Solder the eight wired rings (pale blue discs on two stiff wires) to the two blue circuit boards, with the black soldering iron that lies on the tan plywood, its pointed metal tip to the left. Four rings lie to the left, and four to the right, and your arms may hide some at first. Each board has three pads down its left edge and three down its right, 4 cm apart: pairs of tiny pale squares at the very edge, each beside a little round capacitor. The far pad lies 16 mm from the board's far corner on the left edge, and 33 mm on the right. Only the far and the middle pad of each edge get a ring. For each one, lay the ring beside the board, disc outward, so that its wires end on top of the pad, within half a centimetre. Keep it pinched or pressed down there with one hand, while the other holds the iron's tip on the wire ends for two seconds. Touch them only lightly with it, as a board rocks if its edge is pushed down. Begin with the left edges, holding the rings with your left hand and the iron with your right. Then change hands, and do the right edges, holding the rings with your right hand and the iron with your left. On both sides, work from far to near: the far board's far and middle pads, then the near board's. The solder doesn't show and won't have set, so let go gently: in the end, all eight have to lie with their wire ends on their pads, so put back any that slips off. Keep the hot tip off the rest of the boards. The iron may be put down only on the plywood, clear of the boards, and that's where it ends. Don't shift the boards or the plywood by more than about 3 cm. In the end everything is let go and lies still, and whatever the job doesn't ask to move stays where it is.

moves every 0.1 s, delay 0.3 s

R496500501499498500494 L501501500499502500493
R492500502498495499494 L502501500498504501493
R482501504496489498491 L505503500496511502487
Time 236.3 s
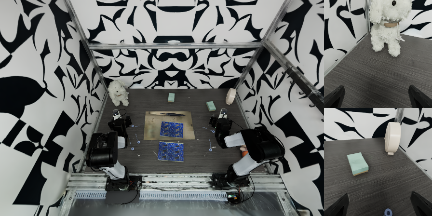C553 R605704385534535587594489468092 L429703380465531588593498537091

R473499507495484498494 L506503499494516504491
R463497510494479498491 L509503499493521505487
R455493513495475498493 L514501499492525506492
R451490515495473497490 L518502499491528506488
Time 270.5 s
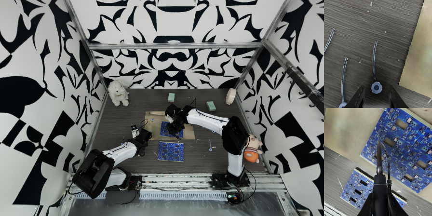C553 R516705351475597501586522545023 L464722343480581555593499536033

L500502499
L500503499
L500506499
L500510499
L500512500
L500512499
L499510498
L499508497
L499507498
L499507497
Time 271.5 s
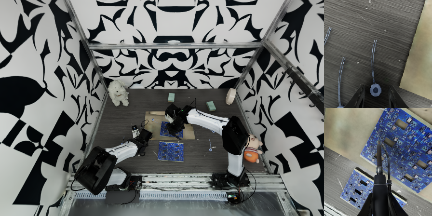C553 R516705351475597501586522545023 L465724344480581554593499536033

L498507496
L498506496
L499505496500501500495
L500503498500501500495
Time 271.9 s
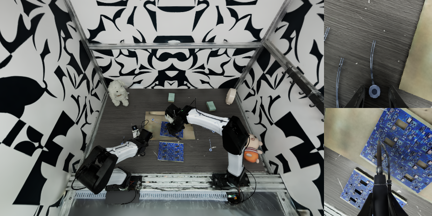C553 R516705351475597501586522545023 L465724344480581555593498536033

L501502499500501500494
L500502498499501500494
L500502498499501500494
L500502498499501500494
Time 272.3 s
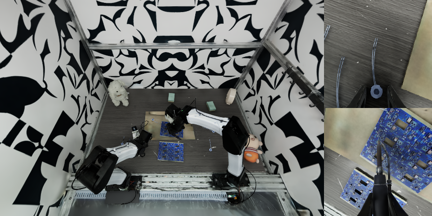C553 R516705351475597501586522545023 L464725344480581556593498536028

L501502498499501500494
L501502498498501500494
L500502498498500500494
L500502498498500499494
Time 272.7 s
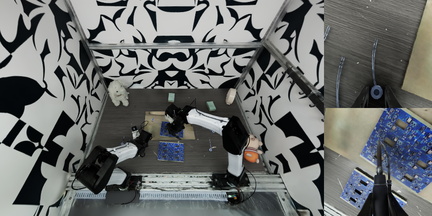C553 R516705351475597501586522545023 L464725344480580556593498536021

L501502498498500499494
L501502498498501499495
L501502498499500500495
L500497498499500500507
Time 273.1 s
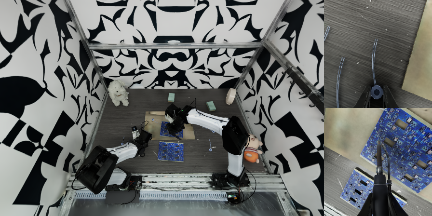C553 R516705351475597501586522545023 L464725344480580556593498536016

L500492498
L499481498
L500469499
L500472502
L500478505503499500500
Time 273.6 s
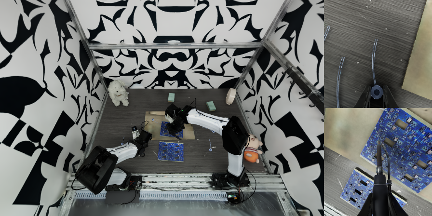C553 R516705351475597501586522545023 L464725343480581555593499536016

L498488504
L498491504
L500489507504499500500
L501488509505499500500
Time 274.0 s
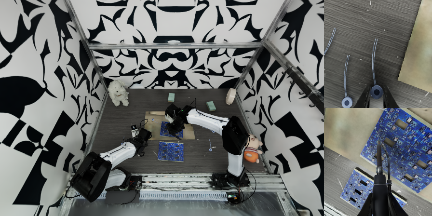C553 R516705351475597501586522545023 L464721341481583552594500535017

L502488510505501500500
L502489511505503500500
L504492512504510501500
L506494514503517501500
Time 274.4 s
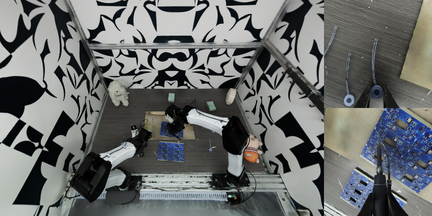C553 R516705351475597501586522545023 L464720341481583552594500535017

L509495517503523500500
L512496518503527499500
L514498517503530500500
L516500516503532500500
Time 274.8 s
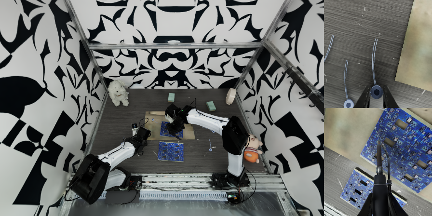C553 R516705351475597501586522545023 L465718344485582555597500526017

L517499516503533500500
L517500516503534499500
L518500516503534499500
L519498518503534499500
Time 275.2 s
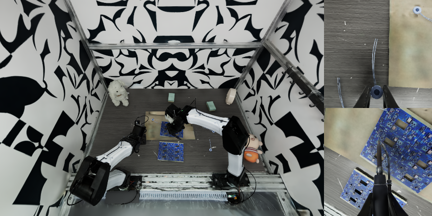C553 R516705351475597501586522545023 L467717349500582558600499501017

L521494520505534498500
L521491523506534497500
L520491522506534497500
L520492520506535497500
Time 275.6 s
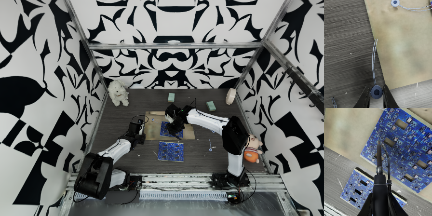C553 R516705351475597501586522545023 L468719351515583553596499473017

L520492518506535497500
L519494514504535497500
L519496512503534497500
L518498510502534497500
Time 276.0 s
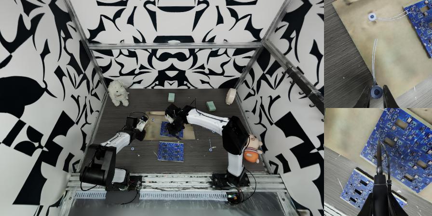C553 R516705351475597501586522545023 L472717358532581548584499446017

L517499508502534497500
L516499506501533497500
L516499505501533496500
L516500504500533496500
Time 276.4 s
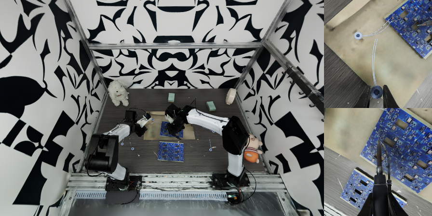C553 R516705351475597501586522545023 L475715365547580537562500421017

L515501503499533495500
L515501501498533495500
L514502499498531495500
L513502497497530495500
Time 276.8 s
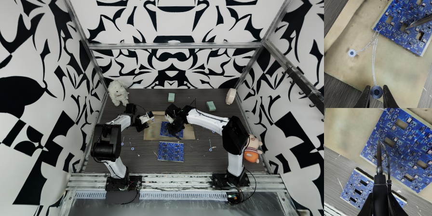C553 R516705351475597501586522545023 L478715370555580525539502408017

L511505494497525495500
L510508492496520495500
L508511488495513495500
L507513487495508495500
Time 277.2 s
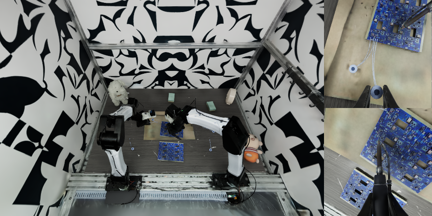C553 R516705351475597501586522545023 L481714375560580510512504401017

L506510489496505495500
L506510492496503495500
L507512492496502495500
L507513492495501495500
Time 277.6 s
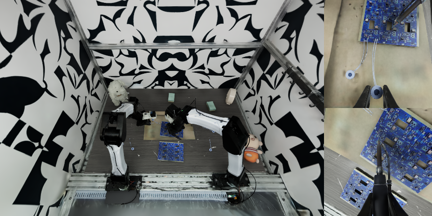C553 R516705351475597501586522545023 L481716375560580502499504400017

L506514492496501495500
L506516492496501495500
L506515492496501495500
L506514492496501495500
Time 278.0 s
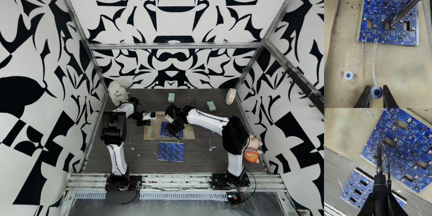C553 R516705351475597501586522545023 L481717375560580501498503400017

L506511492496501495500
L506509492496501495500
L506509492496501495500
L506509492495501495500
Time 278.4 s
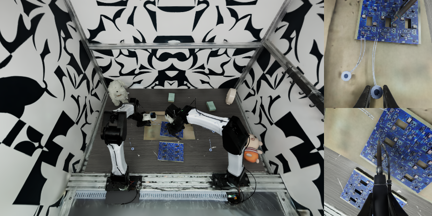C553 R516705351475597501586522545023 L481719375560580501498503400017

L505508492496501496500
L504504495497501497500
L502500497
hold
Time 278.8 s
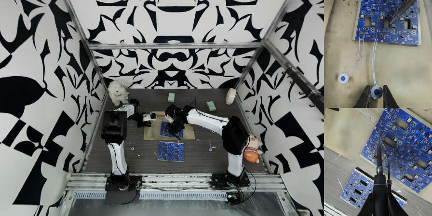C553 R516705351475597501586522545023 L482721374562578500498502400017

hold
hold
hold
R498500501
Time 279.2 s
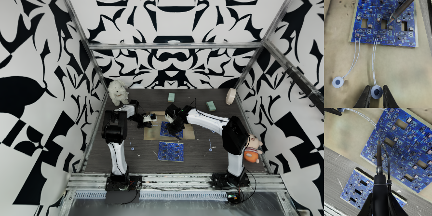C553 R516705351475597501586522545023 L483722373564577498497500400017

R496500503 L499500499
R491500507 L499501499
R488500510 L499502499
R487500510 L499502499
R489501508 L499504499
R491501506 L499505499
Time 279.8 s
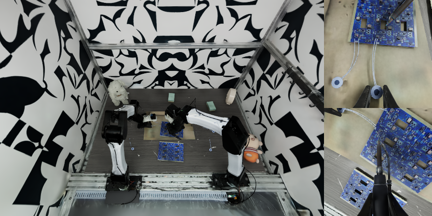C553 R515705351475597500586522545023 L483722373564577498497500400017

R492501506 L499505499
R494503505 L499506499
R496506503 L499507499
R496508503 L499507499
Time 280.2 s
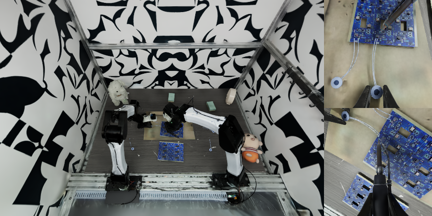C553 R513705353475597501586522545023 L483722373564577498497500400017

R496510503 L499506500
R496511503 L499504501
R496510503 L499504501
R497510502 L499503501
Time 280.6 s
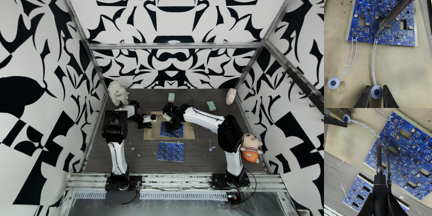C553 R512706354475597500586522545023 L483723372564577497497499400017

R498509501 L499503501
R498509501 L499503500
R498508501 L499502500
R497508501
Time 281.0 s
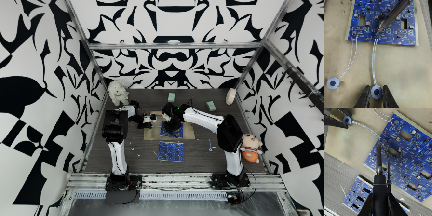C553 R512706354475597501586522545023 L483723372564577497497499400017

R498507501
R499505501
hold
hold
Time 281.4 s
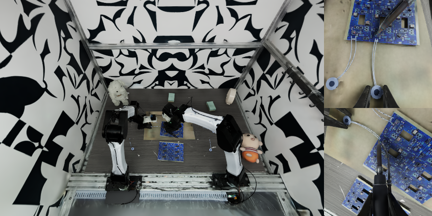C553 R511708354475597501586522546023 L483724372564577498497500400017

hold
hold
R501501500
R501501501
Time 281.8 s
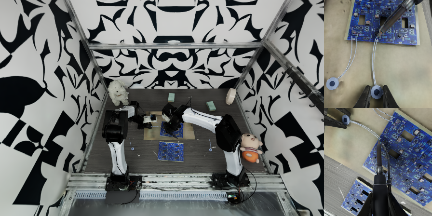C553 R511709354475597501586522545023 L483724372564577498497500400017

R502503502
R503505503
R503505503
R502505502
R501503502
R501502502
R501501501
hold
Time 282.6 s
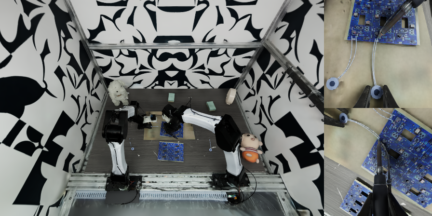C553 R511710354475597500586522545023 L483724372564577498497500400017

hold
hold
R501501501
R501502501
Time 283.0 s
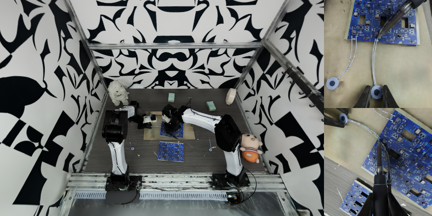C553 R511710354475597501586522546023 L483724372564577498497500400017

R501502501
hold
hold
hold
hold
hold
hold
R501500500
hold
hold
hold
hold
hold
hold
hold
hold
R500499500
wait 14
R500495500
R500490501
R500480501
R499471501
R498474501
R498482500
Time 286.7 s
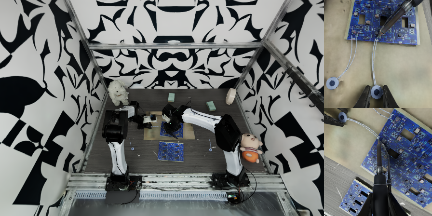C553 R512709354477597499586521546023 L483724372564577498497500400017

R500490499
R499491500
R497491501502500503490
R496490502502500503490
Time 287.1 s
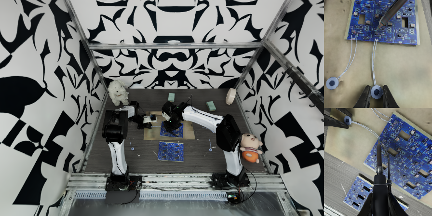C553 R512705354477597499587521545023 L483724372564577498497500400017

R496490502502500503490 L500500500501500500514
R496491502502500503490 L500500500501500500513
R496491502502500503490 L500500500501500500508
R496491502502500503490
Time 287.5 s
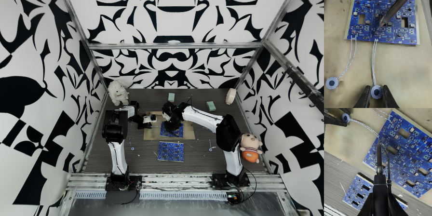C553 R512705354478597499587520545023 L483724372564577498497500400018

R496491502502500503490
R497492501502500503490
R498494496 L501498502
R499497490 L501498502
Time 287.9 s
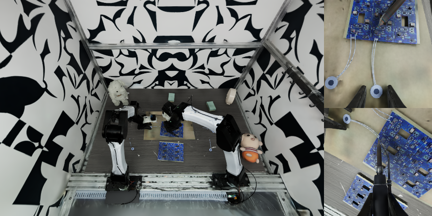C553 R512705354477597499587521545023 L483724372564577497497499400029

R502501474 L501496502
R506506461498499498490 L501494502
R505509464497498497490 L501495501
R503508463498498497490 L501488501
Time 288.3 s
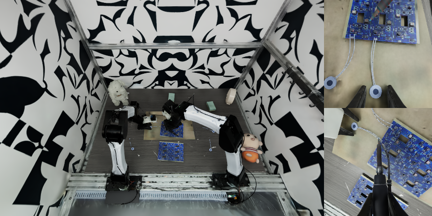C553 R512701354473596503586523545023 L483724372564577498497499400029

R504508463 L501481501
R507510464499500497490 L501479501
R506508459 L501473504
R505507459 L502469507501502500500
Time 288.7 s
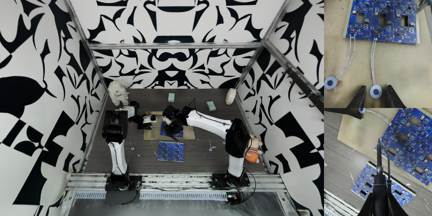C553 R512700344473596501585523547023 L483724372564577497497499400029

R506509466 L502471508
R505511468499500497490 L504476513501508501500
R504513471499501497490 L505482516500513502500
R505518477499501496490 L508490524500520504505
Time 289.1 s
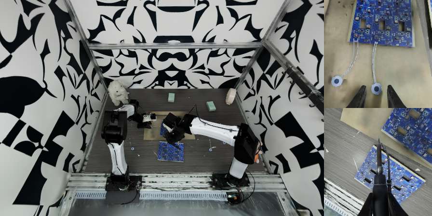C553 R513699331473596500585524548023 L483720373564577497497499400029

R504518483499501496490 L508504521497522505505
R503517492500501497490 L508511509494520505500
R503517495 L506512500493518505500
R504518494500500497490 L503509498494515504500
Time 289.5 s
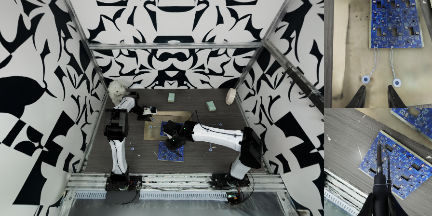C553 R513700322473596499584524548023 L483712384562578496486507401031

R504517493500499497490 L503507500495513504500
R504515494500499497490 L503507496495510503500
R503515494500499497490 L503509493495508502500
R503515494500500496490 L503511491494506502500
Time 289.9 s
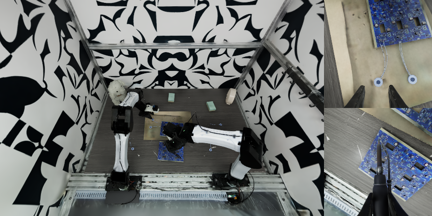C553 R513702322473596500585524547023 L485715390557581486470505405033

R504515494500500496490 L503510493495504502500
R505515495500500496490 L503511494496503501500
R506515496500499496490 L503512493496502501500
R507515496499499495490 L503511494496502501500
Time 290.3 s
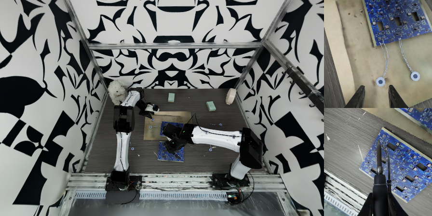C553 R512702321472596500585525547023 L485716391555581482464504407033

R506514496499499495490 L503513494496502501500
R506512496499499496490 L503514494496502501500
R505511496499499496490 L503514494496501501500
R504509498499499497490 L503513494496501501500
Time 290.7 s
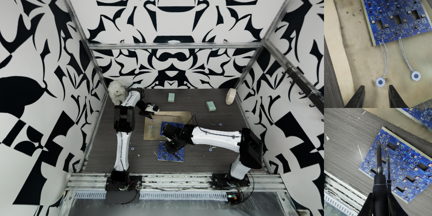C553 R513703321472596500585524547023 L485717390555582482463504407033

R501506499 L503512494496501501500
R500505500 L503510495496501501500
R500503500 L503510495496501501500
L503510495496501501500
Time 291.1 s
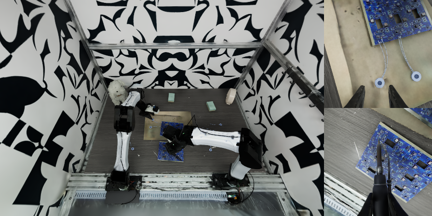C553 R514705320474597500585523547023 L485718390555582481463504407033

L503508495497501501500
L502504497
hold
hold
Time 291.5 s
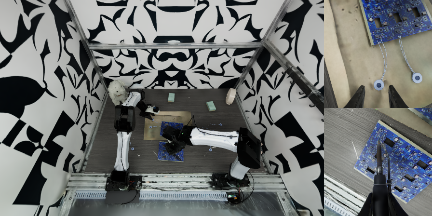C553 R514706320476597499585522547023 L486720390554581479462502408033

hold
hold
hold
hold
hold
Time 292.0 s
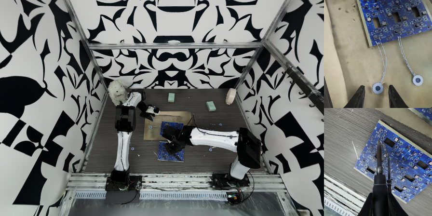C553 R514706320476597499585522547023 L486721389554582478461501408033

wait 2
L499500501
L499502501
L499505501
L499508501
L499510501
L498512501
L498514501
L498513500
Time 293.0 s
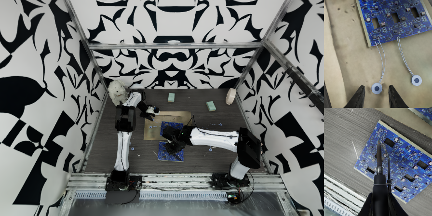C553 R514706320476597499585522548023 L486721389554581478461500408033

L498512500
L498509500
L498508501
L498508500
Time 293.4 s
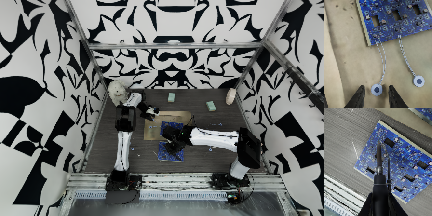C553 R514706320476597499585522548023 L486722389554581478461500408033

L498507500
L498506500500500500495
L498504501500500500495
L498502501500500500494
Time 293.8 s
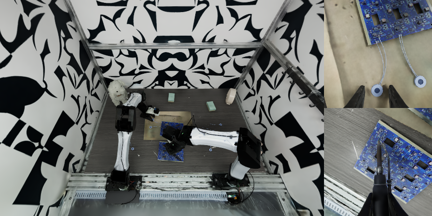C553 R514706320476597499585522548023 L486723389554581478461500408033

L498501501500500500494
L499501501500500500494
L500501500500500500494
L500501500500501500494
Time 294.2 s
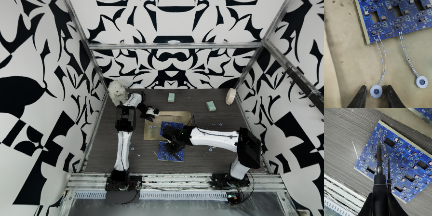C553 R514706320476597499585522548023 L486724389554581478461500408027

L500501501500501500494
L500500501500500500494
L500501501500500500494
L500501501500500500494
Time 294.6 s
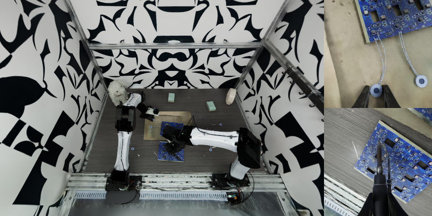C553 R514706320476597499585522548023 L485724389554581477461500408018

L500500500500500500495
L500500501500500500507
hold
hold
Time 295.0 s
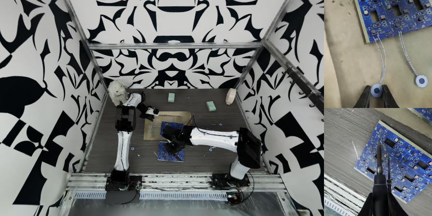C553 R514706320476597499585522548023 L485724389554581477461500408016

hold
hold
L499498500
L498496500
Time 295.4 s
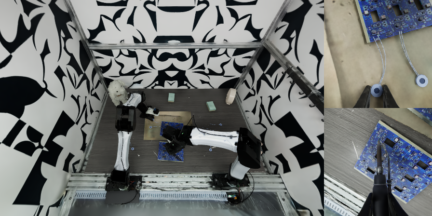C553 R514706320476597499585522548023 L486724389554581477461500408016

L498496500
L499496500
L499496500
L499496499
L499496499
L498496499
L498496499
